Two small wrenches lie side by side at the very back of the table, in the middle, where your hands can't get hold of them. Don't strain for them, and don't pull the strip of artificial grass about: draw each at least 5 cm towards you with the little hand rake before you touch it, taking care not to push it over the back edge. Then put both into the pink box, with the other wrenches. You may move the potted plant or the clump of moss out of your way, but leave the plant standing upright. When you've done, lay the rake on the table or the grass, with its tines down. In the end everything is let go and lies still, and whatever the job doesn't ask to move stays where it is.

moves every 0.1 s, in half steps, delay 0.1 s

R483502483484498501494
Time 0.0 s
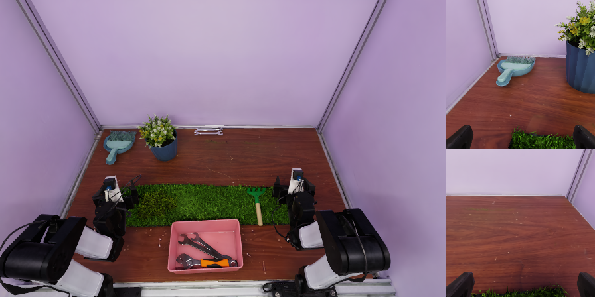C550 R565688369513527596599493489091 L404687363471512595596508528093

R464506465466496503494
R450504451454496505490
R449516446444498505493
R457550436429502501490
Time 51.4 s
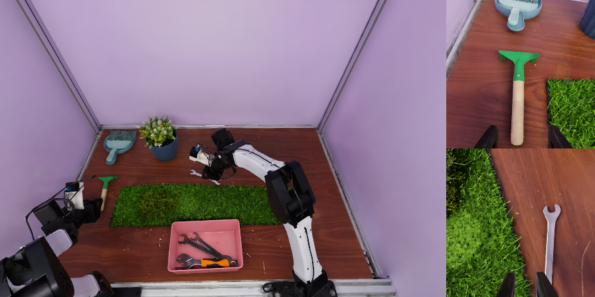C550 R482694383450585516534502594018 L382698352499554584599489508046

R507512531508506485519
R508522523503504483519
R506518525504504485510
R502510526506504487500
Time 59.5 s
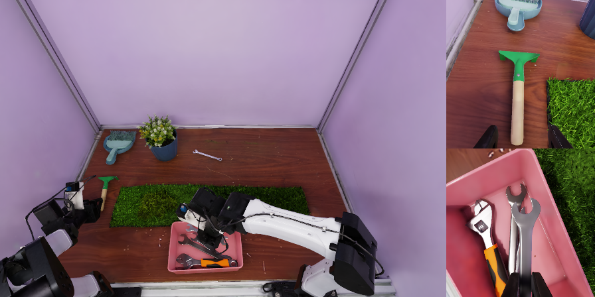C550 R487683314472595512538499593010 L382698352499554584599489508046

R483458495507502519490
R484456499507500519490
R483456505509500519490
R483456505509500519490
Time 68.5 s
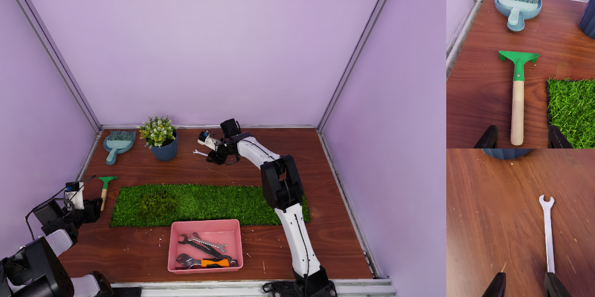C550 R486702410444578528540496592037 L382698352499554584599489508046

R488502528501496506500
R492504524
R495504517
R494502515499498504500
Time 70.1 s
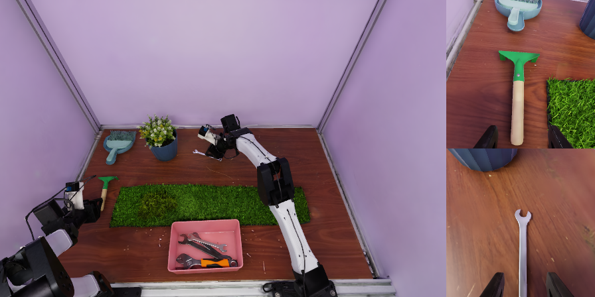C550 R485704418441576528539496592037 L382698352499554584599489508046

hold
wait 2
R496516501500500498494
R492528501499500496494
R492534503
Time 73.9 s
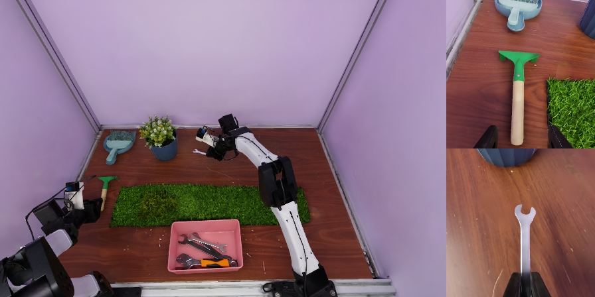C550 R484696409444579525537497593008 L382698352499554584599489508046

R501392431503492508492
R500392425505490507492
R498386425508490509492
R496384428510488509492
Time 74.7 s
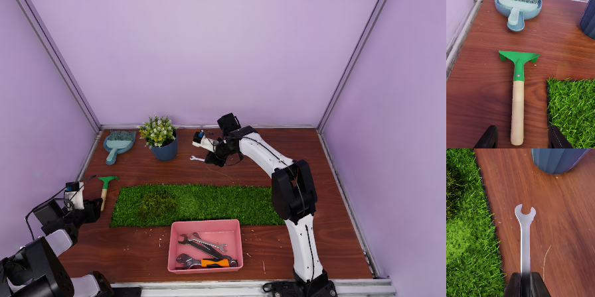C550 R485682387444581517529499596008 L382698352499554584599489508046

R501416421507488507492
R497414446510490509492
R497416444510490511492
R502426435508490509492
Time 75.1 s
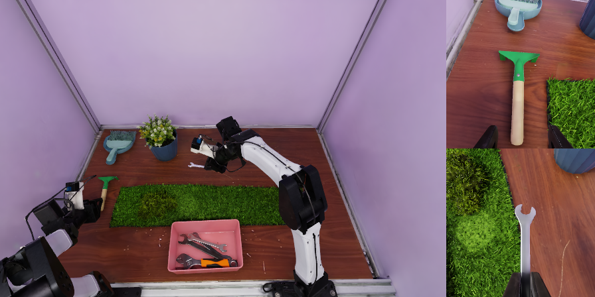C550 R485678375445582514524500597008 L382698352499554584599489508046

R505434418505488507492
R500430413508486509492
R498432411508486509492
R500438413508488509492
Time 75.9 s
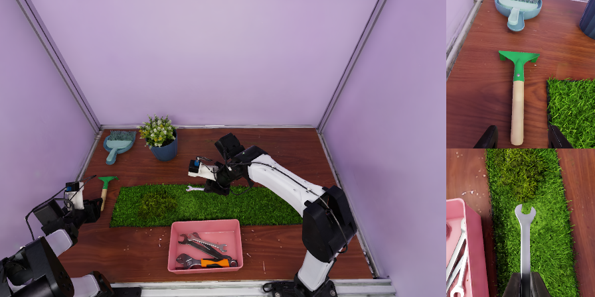C550 R487675345446584503509502600008 L382698352499554584599489508046

R497466421508492511492
R496470424508492511492
R496466452508498513492
R494468452506498513492
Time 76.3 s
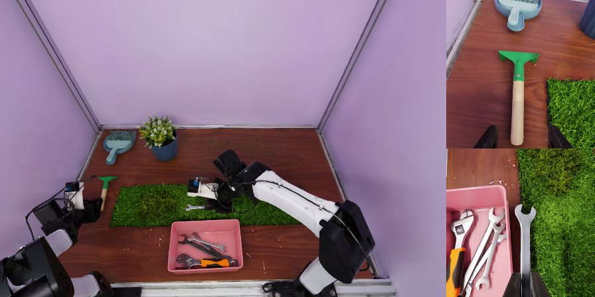C550 R488677331447585500503501600008 L382698352499554584599489508046

R494470448506498513492
R493476434506496513492
R492470449506498513492
R492466463506500513492
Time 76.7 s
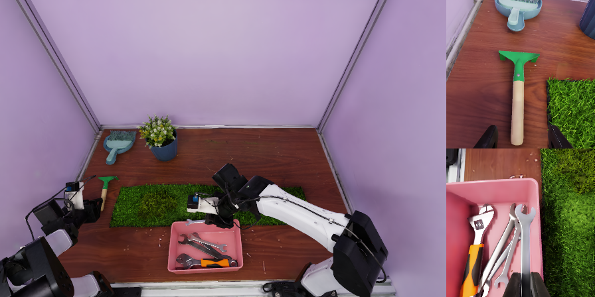C550 R489679321447585498498501600008 L382698352499554584599489508046

R492466473504500513492
R491470471504500513492
R494470473504500513492
R493468479504502513492
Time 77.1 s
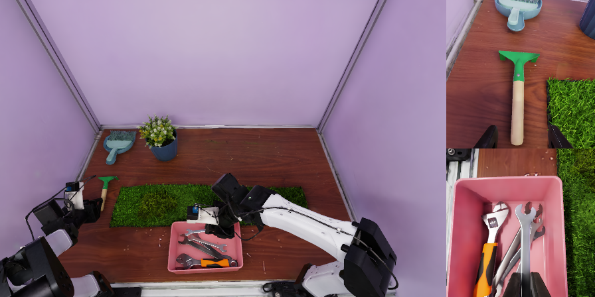C550 R489681315448585497496501600008 L382698352499554584599489508046

R490464485504502513492
R490464489502502514492
R490466489502502514492
R492466489502502514492
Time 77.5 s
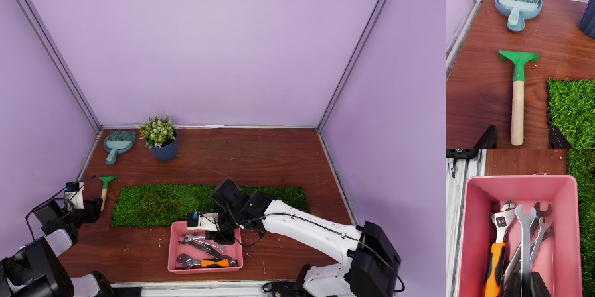C550 R489681312448585496495501600008 L382698352499554584599489508046

R490466487504502513492
R489464494504502513492
R490462500504504513492
R491462506502504514492
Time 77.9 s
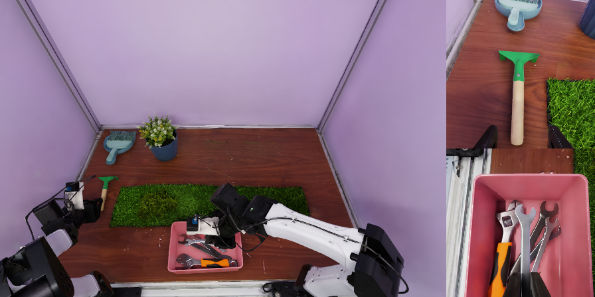C550 R489682310448585496494501600008 L382698352499554584599489508046

R491462506502504514492
R490462504502504514492
R490464504502504514492
R490466504502502512492
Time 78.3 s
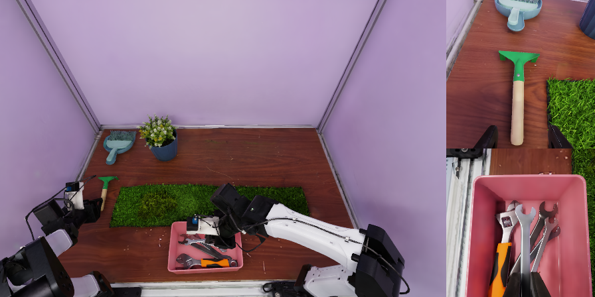C550 R489680310446584497495500600008 L382698352499554584599489508046

R490476504502502510492
R492486503
R492488501
R496490501
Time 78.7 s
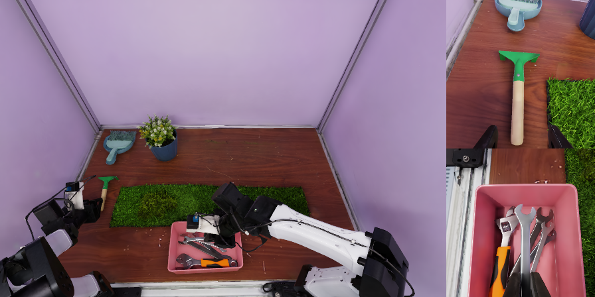C550 R488678310444583498496499600008 L382698352499554584599489508046

R496492501
R498494502
R498494502
R498496502
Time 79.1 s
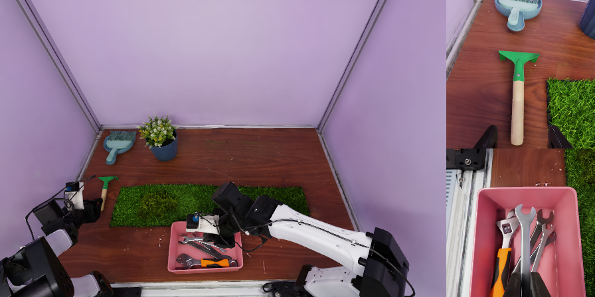C550 R488677310443582498496499600008 L382698352499554584599489508046

hold
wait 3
R500532500501500492492
R498562502500500486492
R501568504500502486492
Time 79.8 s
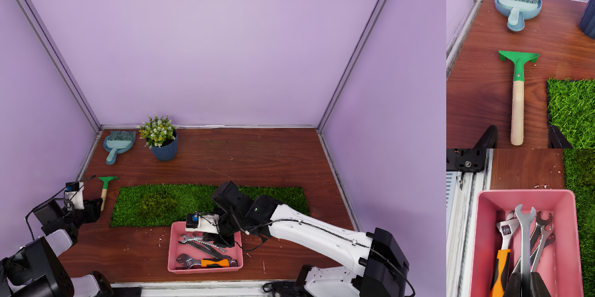C550 R486678311443582499496499600008 L382698352499554584599489508046

R504594501498502478492
R506602499500504476492
R504588501501502480492
R507586503501504482492
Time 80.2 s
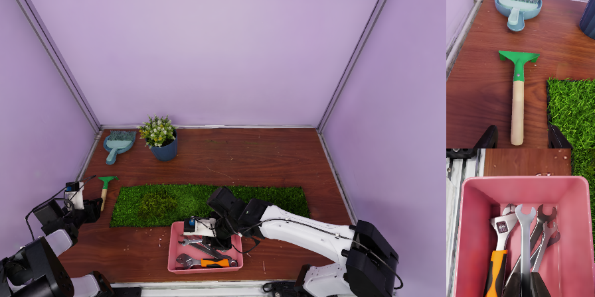C550 R486689311449586498496500600008 L382698352499554584599489508046

R507574505503504483492
R507572503501504484492
R508568501501504484492
R512562500499504484492
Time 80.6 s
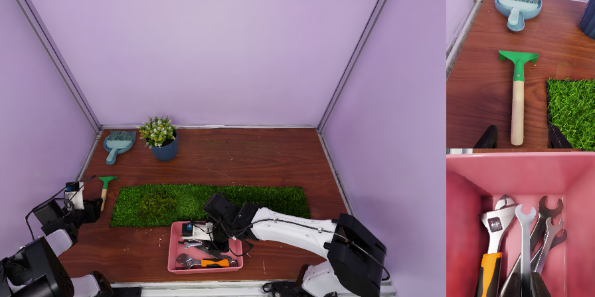C550 R485695312452588499496499600008 L382698352499554584599489508046

R514556498500504486492
R513552496500502488492
R515548493500502490492
R515548493498502490492
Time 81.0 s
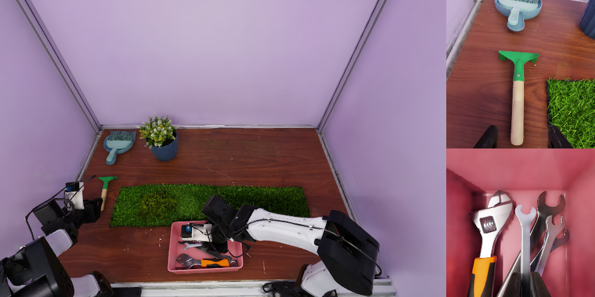C550 R485699312454589500497498600008 L382698352499554584599489508046

R515548493498502490492
R515548493498502488492
R517544493498502488492
R517538493498502488492
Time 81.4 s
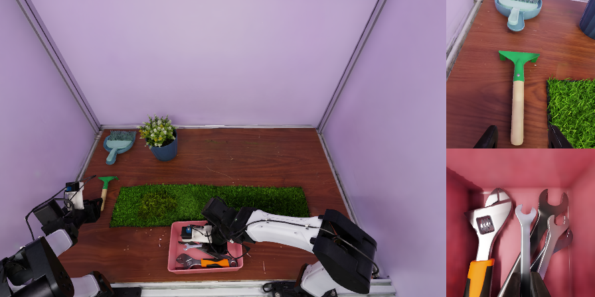C550 R485701312454589500497498600008 L382698352499554584599489508046

R517534491498502490520
R519534491498502488520
R519536491496502488516
R519534491496502488500
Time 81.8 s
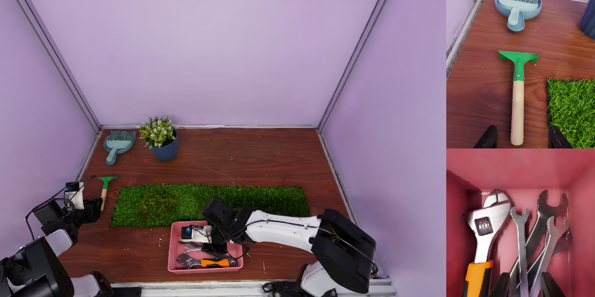C550 R485702312454589501497498600027 L382698352499554584599489508046

R519532491496502488500
R513520494499502492500
R506508497
hold
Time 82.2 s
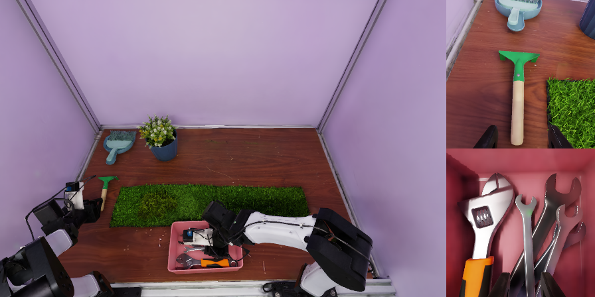C550 R487705311458591500498499600027 L382698352499554584599489508046

hold
hold
R500464500
R502428500
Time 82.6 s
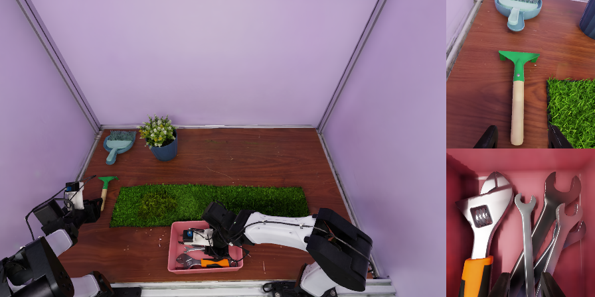C550 R488705311459591499498500600027 L382698352499554584599489508046

R498392502
R494366503503500506500
R500364500
R511376494
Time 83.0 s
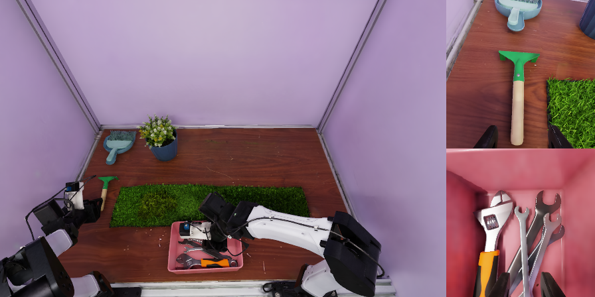C550 R485689312456590502498497600027 L382698352499554584599489508046

R516420489
R518456489
R518482489
R511486492
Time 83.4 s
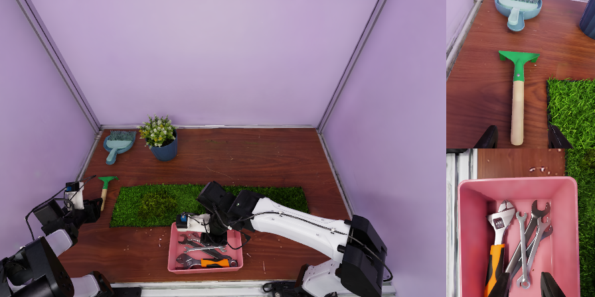C550 R486681312459591500498499600027 L382698352499554584599489508046

R504480497
R500478500
R498478500503498506500
R496480503503498506500
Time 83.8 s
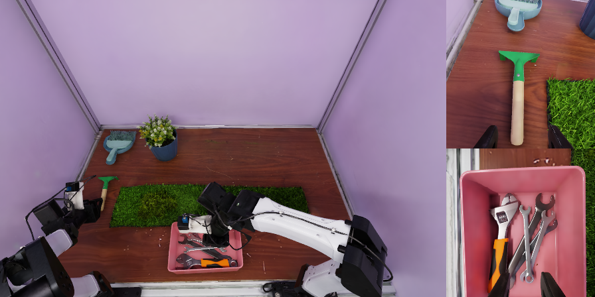C550 R487680311460592500498500600027 L382698352499554584599489508046

R496486501
R498494500
hold
hold
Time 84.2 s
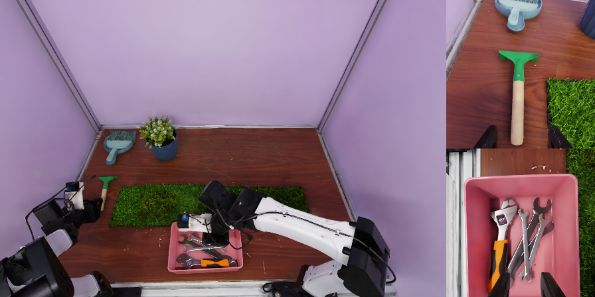C550 R487678311458591500498499600027 L382698352499554584599489508046

hold
hold
hold
hold
hold
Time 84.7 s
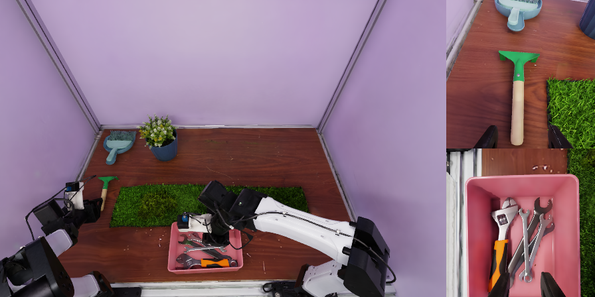C550 R487678311458591500498499600027 L382698352499554584599489508046

hold
hold
hold
hold
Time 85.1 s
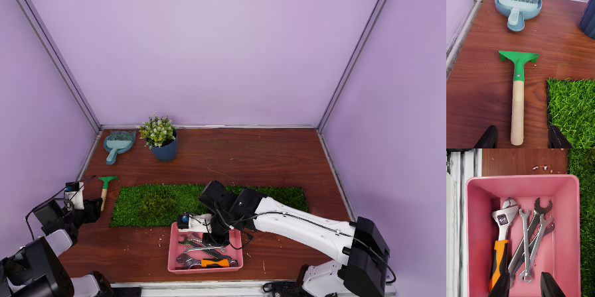C550 R487678311458591500498499600027 L382698352499554584599489508046

hold
hold
hold
hold
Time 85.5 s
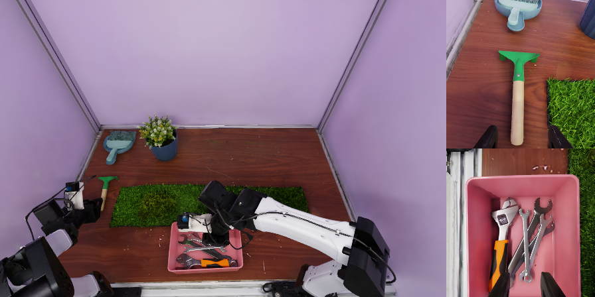C550 R487678311458591500498499600027 L382698352499554584599489508046

done
